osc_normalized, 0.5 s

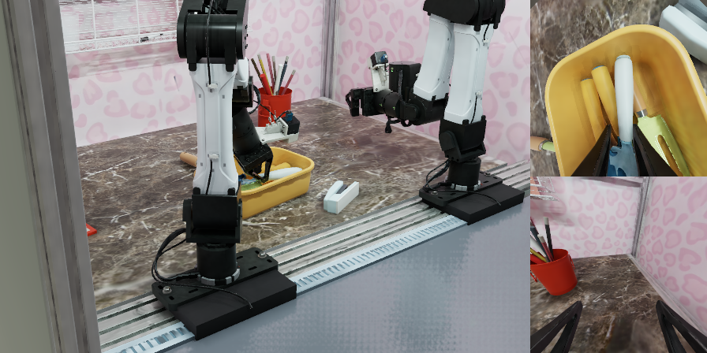R 348 -360 129, 95 -29 -13, -28 -96 4, 97. L 243 47 55, 15 -47 -87, -96 14 -24, 28. Camera -725 739 562, 74 -54 -40, -59 -81 1

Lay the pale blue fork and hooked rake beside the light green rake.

[0.000, 0.000, 0.000, 0.000, 0.000, 0.000, -1.00, -0.004, -0.002, 0.001, -0.001, 0.002, -0.005, 1.00]
